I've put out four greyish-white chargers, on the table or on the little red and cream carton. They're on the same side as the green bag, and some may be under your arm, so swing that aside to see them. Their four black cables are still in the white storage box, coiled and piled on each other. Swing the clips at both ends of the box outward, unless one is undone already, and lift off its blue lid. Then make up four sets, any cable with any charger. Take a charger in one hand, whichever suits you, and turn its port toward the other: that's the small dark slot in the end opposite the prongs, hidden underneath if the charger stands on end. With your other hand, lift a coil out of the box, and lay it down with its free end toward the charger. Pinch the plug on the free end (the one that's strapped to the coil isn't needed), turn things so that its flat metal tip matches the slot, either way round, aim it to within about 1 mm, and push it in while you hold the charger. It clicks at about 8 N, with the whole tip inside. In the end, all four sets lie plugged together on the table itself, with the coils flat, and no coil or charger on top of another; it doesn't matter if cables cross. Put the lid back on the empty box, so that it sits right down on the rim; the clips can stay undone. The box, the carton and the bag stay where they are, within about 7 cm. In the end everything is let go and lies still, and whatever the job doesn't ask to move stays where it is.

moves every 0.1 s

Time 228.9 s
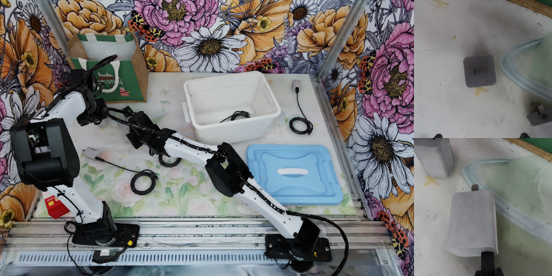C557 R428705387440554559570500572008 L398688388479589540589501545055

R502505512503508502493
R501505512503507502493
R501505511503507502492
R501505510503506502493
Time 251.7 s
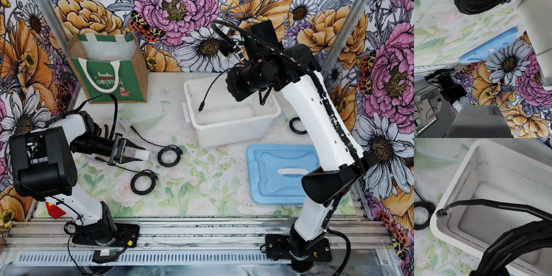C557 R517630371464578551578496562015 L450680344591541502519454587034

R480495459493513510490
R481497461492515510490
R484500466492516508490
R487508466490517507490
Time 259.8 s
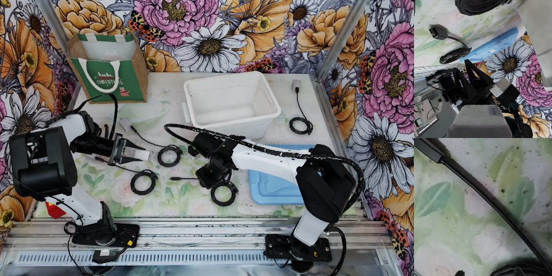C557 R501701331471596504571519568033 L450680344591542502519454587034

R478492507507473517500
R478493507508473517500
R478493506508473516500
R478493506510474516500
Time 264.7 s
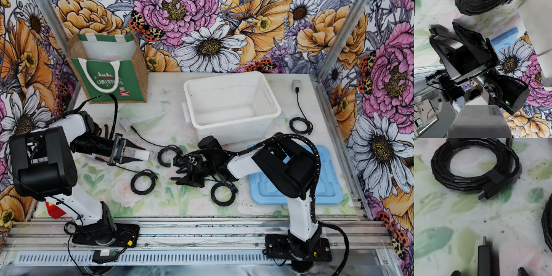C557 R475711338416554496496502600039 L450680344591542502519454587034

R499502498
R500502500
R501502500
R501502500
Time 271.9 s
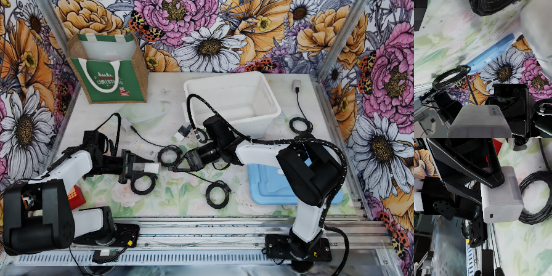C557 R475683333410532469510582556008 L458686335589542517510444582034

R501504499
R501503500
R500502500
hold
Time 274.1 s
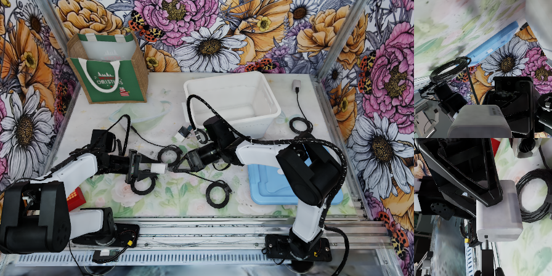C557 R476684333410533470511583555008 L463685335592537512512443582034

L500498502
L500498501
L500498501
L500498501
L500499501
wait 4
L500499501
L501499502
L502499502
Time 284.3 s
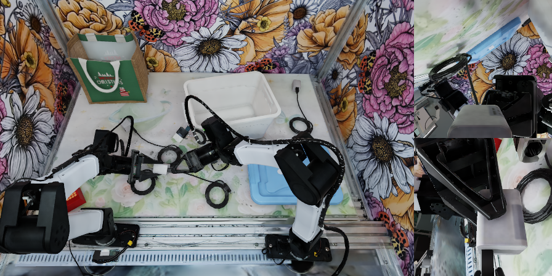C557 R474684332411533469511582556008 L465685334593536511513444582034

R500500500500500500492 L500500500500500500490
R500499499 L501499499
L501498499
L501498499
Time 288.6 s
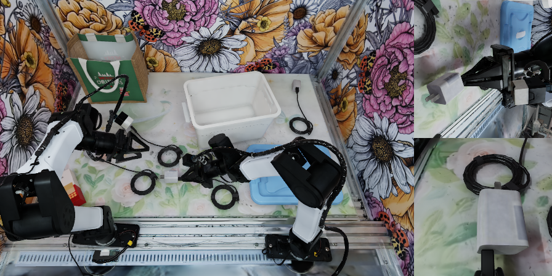C557 R481702333413549491492503600008 L453670340581557510558419494056

R503521503504502498492 L502490504525513508500
R504521502503502497492 L502490504525513508500
R504515502502502497521 L501490505525513508500
R504512502502503498521 L501489505526513508500
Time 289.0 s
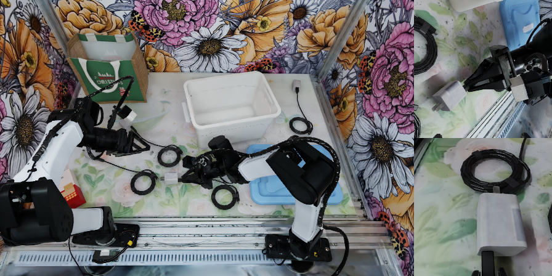C557 R481704334413548492491501600019 L454668342578561513562428470056

R504510501502503497516 L501489506526513508500
R505512500500503496500 L502489505526513508500
R510506499499503495500 L502488506526513508500
R513498499499503495500 L502488506527513508500
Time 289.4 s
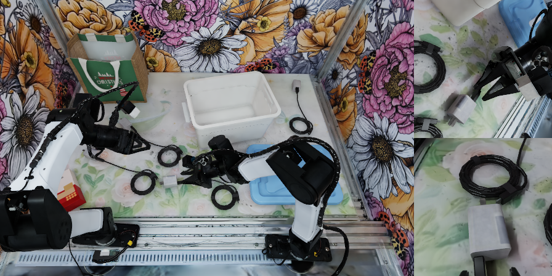C557 R481703334412547492491499600028 L454665344575564518562442447056

R516488499499503495500 L501488507527513508500
R517482499499503496500 L501488507526513507500
R516490500498503495500 L501490506520510505500
R516495500497503495500 L502490505519509505500
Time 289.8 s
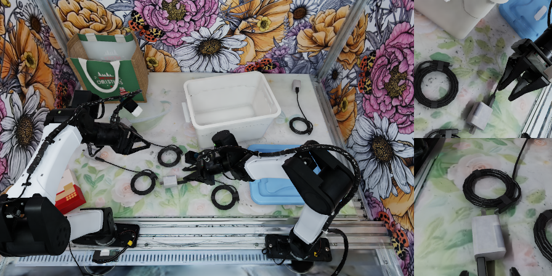C557 R483695334412546494491498600028 L454664346573564523559458431056

R514498499497502494500 L502491504517508505500
R513495500498502495500 L502490503517508504500
R511493501499502496500 L501491504515507503500
R510496501499502496500 L501492503512505503500
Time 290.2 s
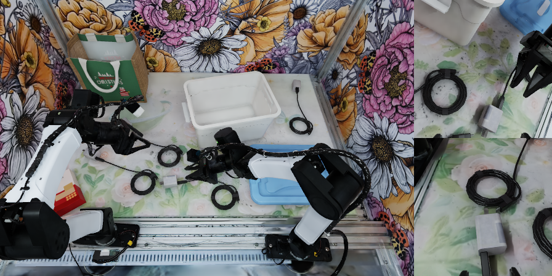C557 R485691333412548493491498600028 L454662347572565526556469423056

R509502501498502496500 L502491504515507504500
R507505501498502496500 L502489504519509505500
R506506502498502496500 L502488504518508504500
R506505503499503497500 L502488505520509505500
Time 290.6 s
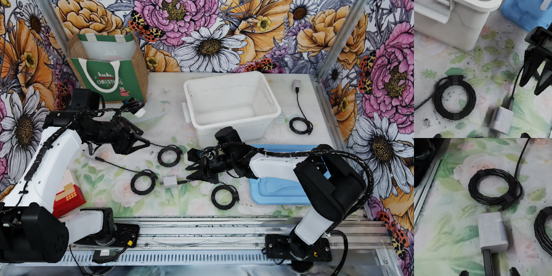C557 R486691333413548492491500600028 L454661348571564530552481417056

R506505503499503497500 L502488506521510506500
R506505503499503497500 L502489505519509505500
R505505502499502497500 L501491504514506503500
R504504502500502498500 L501492503510504502500
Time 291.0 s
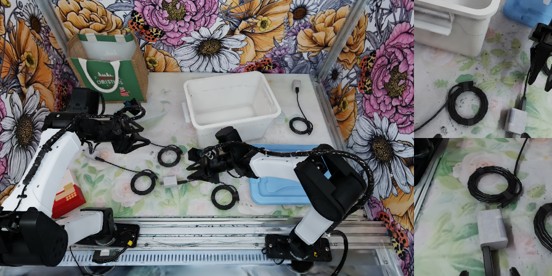C557 R486692333413549492492501600028 L455660349570563533547494412056

R503503502 L502494501507503501500
R502502502 L502494500505502500500
R501502501 L502494500505502500500
R501503500 L501495500504501500500
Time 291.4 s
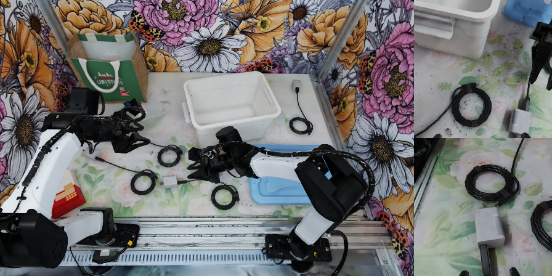C557 R487692334414550494493500600028 L455659349570562535546498411056

R501503499 L501497500
R501502499
R501502499
hold
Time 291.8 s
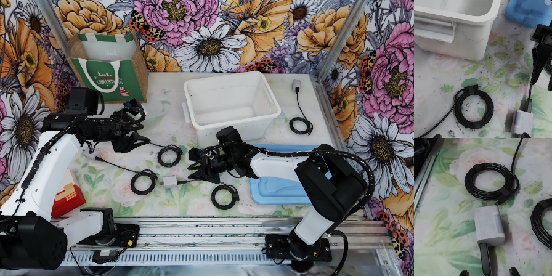C557 R487692334414550494493500600028 L455658349570562536545500411056

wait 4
R511490499499507497500 L501499499
R522481498499513495500 L501498499500501499500
R523480499498514495500 L501498500
R527479500497517494500 L500498500
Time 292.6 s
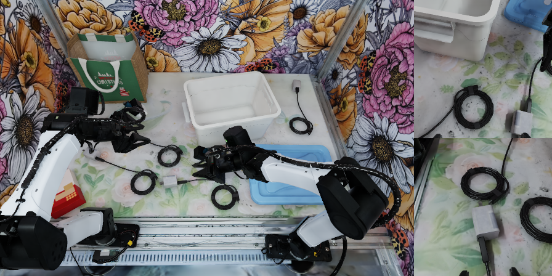C557 R492684334414551504502496600028 L455658349570562536545500411056

R531486500493520491500 L500498500
R529494498492518490500 L500498500
R531491499492518490500 L500498500
R535491501492520490500 L500498500
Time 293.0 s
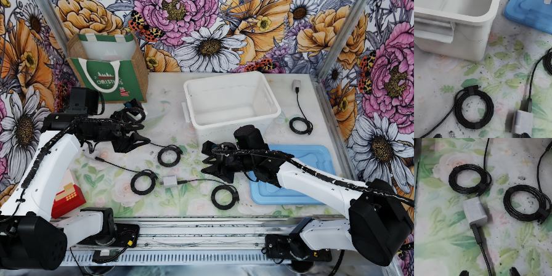C557 R500678333419556517518497598028 L455658349570562536545501411056

R533492502492518491500 L501498500
R533486505493518493500 L516500497499503499489
R534485507493518494500 L531502495499505498489
R536480510493519495500 L542504494500506498494
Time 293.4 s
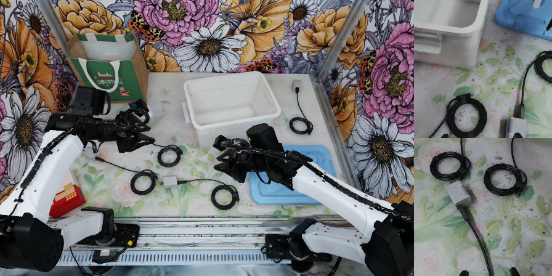C557 R511673335426561528534499594028 L462657347574560530538500407046

R525484507495514497500 L527506499
R526483507495514497500 L524509502499499501500
R530484507495514497500 L528509503500499501500
R537478511495517497500 L537511500500501501500
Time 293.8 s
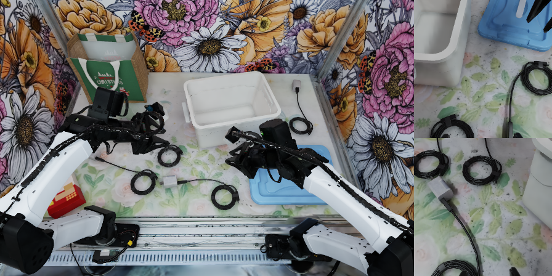C557 R520668338432564537548500588028 L473656345577558525530500405046

R527480508497513498500 L526512503
R526480506496512498500 L525513507499497501500
R530482506495513498500 L529512507500498501500
R537478509495517498500 L539513503500500501500
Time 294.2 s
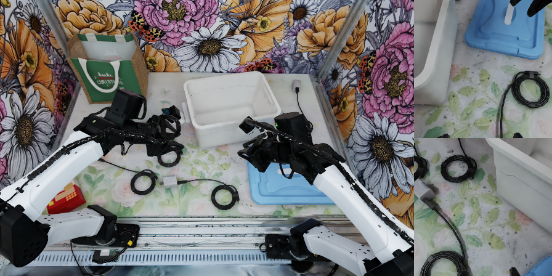C557 R530662342439566545560500580028 L484658343579558520525499403046

R527481506496513498500 L528512505
R526481504496512498500 L527509507501498500500
R529482506495513498500 L531507507502498500500
R537478509495516498500 L540508505502501500500
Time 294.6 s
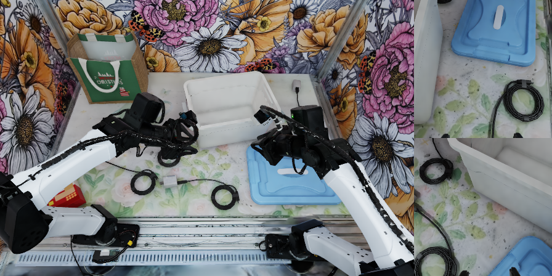C557 R539656345447567552570500571028 L494661341580559514519497402046

R526483506496512499500 L531504506
R525486507495511498500 L531500509504498498500
R528488510494512498500 L535497509505499497500
R535483515495515498500 L544499506504501497500
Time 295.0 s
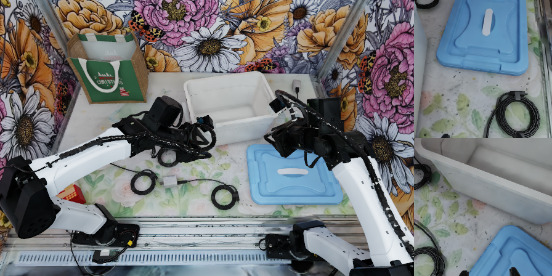C557 R549650348456569558580501560028 L505663339580559509513497401046

R537481519497515498500 L547504507503501497500
R534483520498513499500 L546506509504500497500
R533485523498512499500 L545507509504499497500
R531487526498511500500 L545509510504498496500
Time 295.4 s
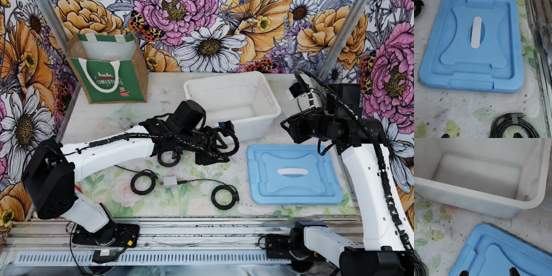C557 R561645356466569563589501547028 L519667338581559504507497400046

R530487529499510500500 L544510511504497496500
R529488531500510500500 L544512512504497496500
R519491522500507500500 L532506512504496496500
R520490523501507500500 L533507512504496496500
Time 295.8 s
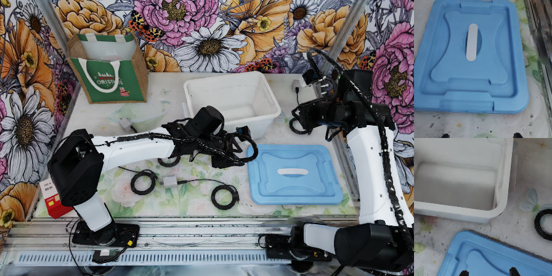C557 R569643364472570566593501538028 L530673339582558502504497400046

R523487527501508501500 L535509512504496495500
R530484535502511501500 L543513511504497495500
R522489528501509501500 L532512510503497497500
R521490527501509501500 L532512510503497497500
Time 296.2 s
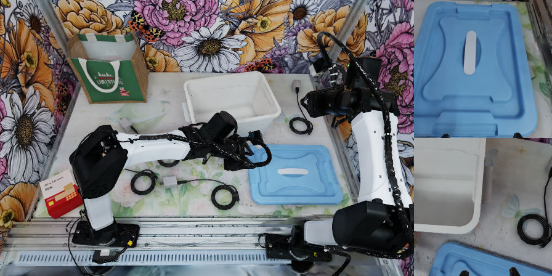C557 R577640372478570568595501530028 L540678339582557500502497400046

R524488528501510501500 L535510511503497496500
R531485535502512501500 L543513511503497495500
R524490527501510501500 L532513508503497497500
R524492527501510501500 L531515508502497497500
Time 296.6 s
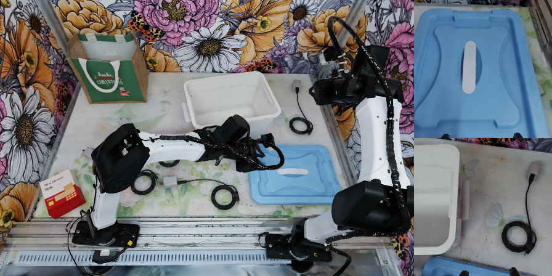C557 R584637380484569571598501521028 L550683340583555499500497400046

R525490529501511501500 L534514509503497497500
R530487533502512501500 L540514510503497496500
R525491527501510501500 L532515507502497497500
R515497515500507502500 L526514506502497498500
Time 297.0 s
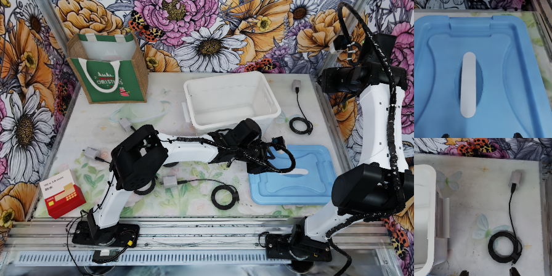C557 R592634389491567573599500512028 L560688341584554497498498400046

R506499507499504501500 L523511508502496498500
R502498505499503501500 L524509509502496497500
R502498504 L521510507502496498500
R502500505 L517511506502496499500
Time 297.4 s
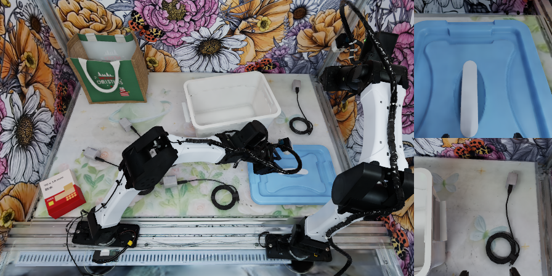C557 R593633389492567574599500511028 L566690342585552497498498400046

R501502504 L514510506502496499500
R501502504 L513509506502496499500
R500501502 L512509506501496499500
L513509506501496499500
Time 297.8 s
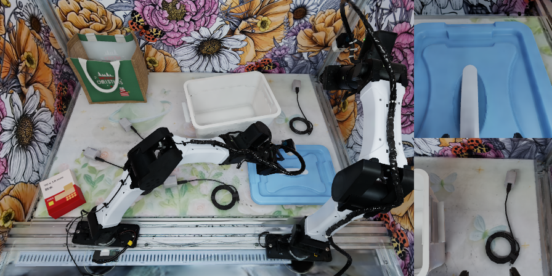C557 R593634390493568573600501509028 L569691342585552497497499400046

L513510505501496499500
L510509505501496499500
L507508505501496499500
L505506505501496499500
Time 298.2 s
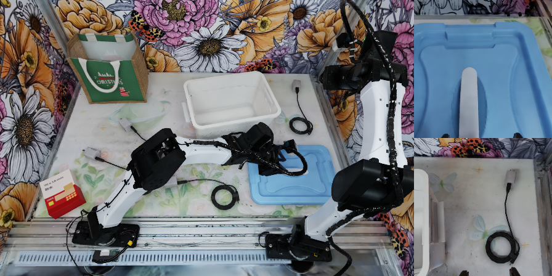C557 R593634390493568573600502508028 L571692342586552497497498400046

L505505505502496499500
L505505505502496499500
L505505505502496499500
L504505505501496500500
